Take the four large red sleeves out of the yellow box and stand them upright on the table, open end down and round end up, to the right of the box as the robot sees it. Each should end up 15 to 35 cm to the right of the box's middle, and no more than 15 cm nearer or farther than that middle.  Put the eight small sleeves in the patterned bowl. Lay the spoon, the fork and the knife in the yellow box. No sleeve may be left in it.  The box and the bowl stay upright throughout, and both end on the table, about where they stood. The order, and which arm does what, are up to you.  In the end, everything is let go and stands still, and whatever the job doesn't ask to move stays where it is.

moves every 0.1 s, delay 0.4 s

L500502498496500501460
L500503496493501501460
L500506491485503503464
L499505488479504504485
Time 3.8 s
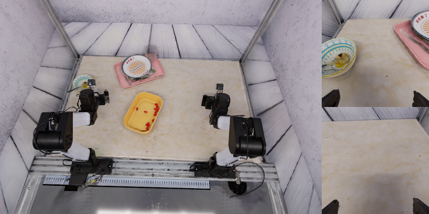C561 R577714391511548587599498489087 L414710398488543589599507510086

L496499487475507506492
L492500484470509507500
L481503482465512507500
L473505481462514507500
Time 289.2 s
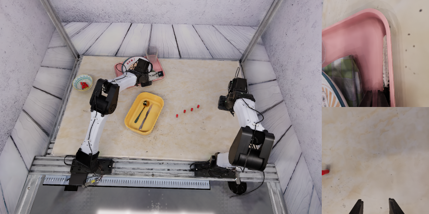C561 R587707371509590542598500479029 L487734435529577557524552418005

L500495496
L501491493499500501500
L498490484493500500500
L498489477488500499500
L494485471482501497500
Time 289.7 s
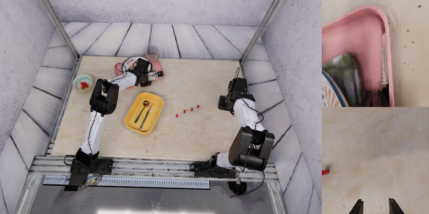C561 R587707371509590542598500479029 L487734435528578556524551417005

L492481467477501496500
L485482467475500494500
L478483470475499493500
L474485476477498493500
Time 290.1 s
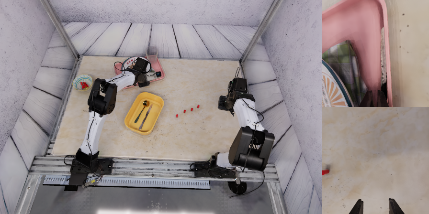C561 R587707371509590542598500479029 L482733431523582552523547415005

L474486481479498494500
L482490493485499494500
L487500500487500495500
L495509506491501495500
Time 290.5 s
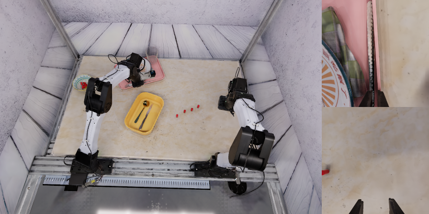C561 R587707371509590542598500479029 L472730423520593530526524407005

L500509512496501495500
L506505510500502495500
L511501509502502495500
L514499509503503495500
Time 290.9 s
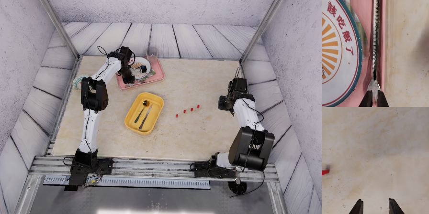C561 R587707371509590542598500479029 L461725421520597516532509406005

L515499511504503495500
L515500512505503495500
L515502511504502495500
L513503510504502495500
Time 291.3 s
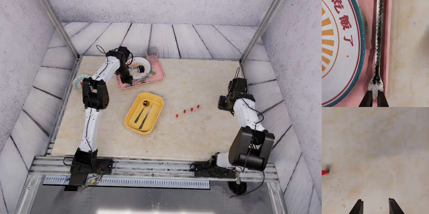C561 R587707371509590542598500479029 L458727421519598511533503406005

L510501509504502496500
L506499507503501498500
L503498504
L502499502
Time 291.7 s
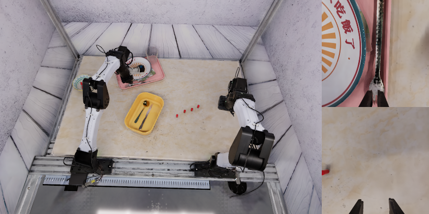C561 R587707371509590542598500479029 L459727422522597511533503406005

hold
hold
hold
hold
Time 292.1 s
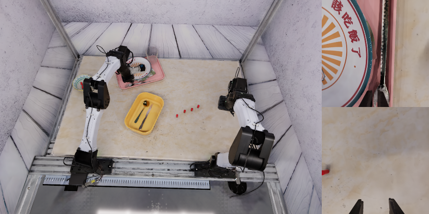C561 R587707371509590542598500479029 L461727424524596514532505406005

hold
hold
L506498501502494499500
L513495503504488497500
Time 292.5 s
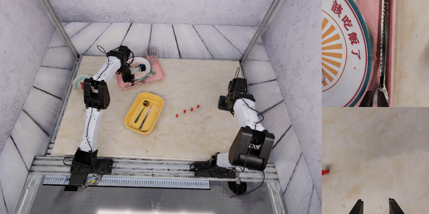C561 R587707371509590542598500479029 L461727424525596514532505405005

L526491504507476494500
L538477509511467491500
L546475511512463489500
L550476513512463488500
L546478515512464488500
L542478515512465487500
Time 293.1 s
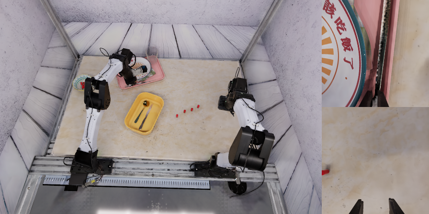C561 R587707371509590542598500479029 L465731423524596516543504410005

L534479513511471489500
L528479511510476490500
L517480511509484493500
L510485510508490496500
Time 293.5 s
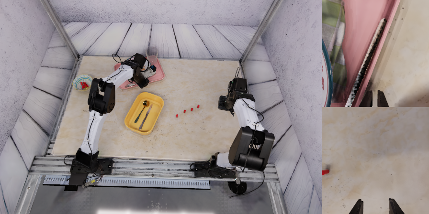C561 R587707371509590542598500479029 L481731422525593526564504423005

L503490510507494498500
L498496510506495499500
L497502508504496499500
L496507506503497500500
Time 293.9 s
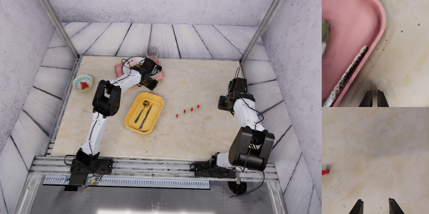C561 R587707371509590542598500479029 L493732422526590535579501438005

L496506505502497500500
L495507503501497501500
L494507502501497501500
L494505502501497501500
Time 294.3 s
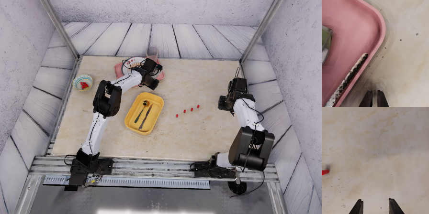C561 R587707371509590542598500479029 L495732423527588539580502440005

L495504502501497501500
L495504503501497501500
L495503502501497501500
L496502502
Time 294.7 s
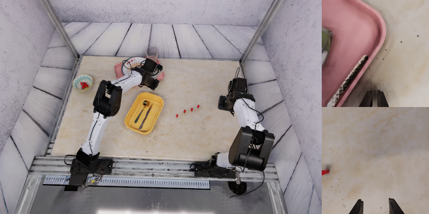C561 R587707371509590542598500479029 L495732424527588539580502440005

L497501501
L498498502
L499498502
hold
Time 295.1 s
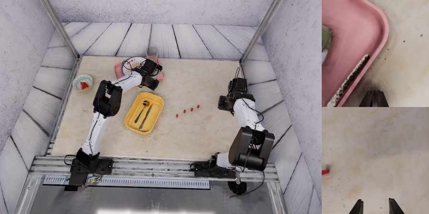C561 R587707371509590542598500479029 L494734424526588540581503441005

hold
hold
hold
hold
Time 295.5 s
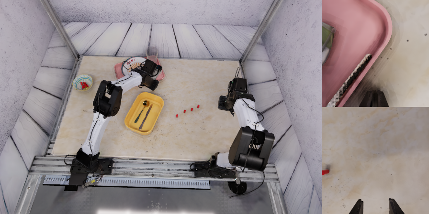C561 R587707371509590542598500479029 L494734424525588541581503442005

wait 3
L499499503
L498499506
L497499508
L497500509499501501500
L499502508
L500504506
L501504505
L501503506
L500501508
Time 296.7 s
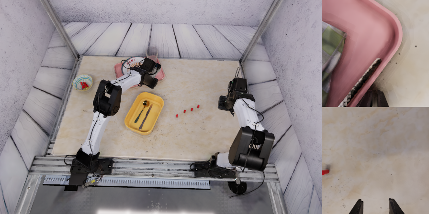C561 R587707371509590542598500479029 L492733427525587542582503444005

L500501509
L500499512
L500499514503501500500
L499499512
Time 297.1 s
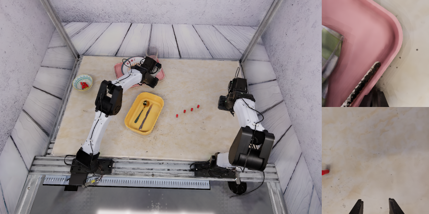C561 R587707371509590542598500479029 L493734428525588539582502443005

L497499509
L497499509
L497499509
L497499508
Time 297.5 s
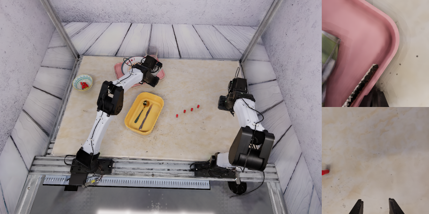C561 R587707371509590542598500479029 L494734430526589539582502442005

L497499508
L497499507
L497499507
L497499505
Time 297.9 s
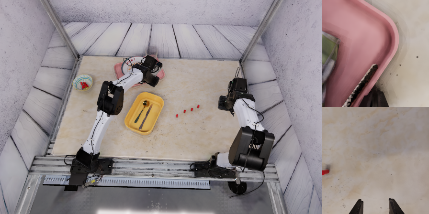C561 R587707371509590542598500479029 L495734430526588539581502442005

L498499503
L498499502
hold
hold
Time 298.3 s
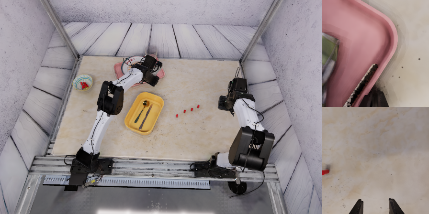C561 R587707371509590542598500479029 L494734431526588540581502441005

L500499495
L502497489499500501500
L498490480496507505500
L494482471493513508500
L484476469492520510500
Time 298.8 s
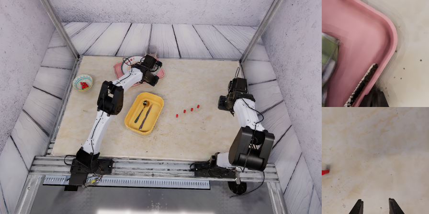C561 R587707371509590542598500479029 L494734432526588540581503441005

L476469469492524510500
L467469474493526509500
L464471476493527507500
L464473476493527505500
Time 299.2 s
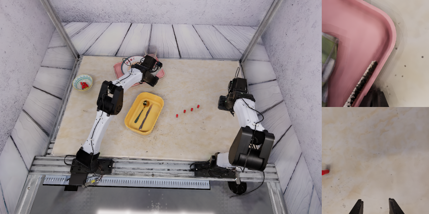C561 R587707371509590542598500479029 L493734430525589539578506437005

L463474478494527504500
L465475482495524503500
L466475485495521502500
L471476489496518501500
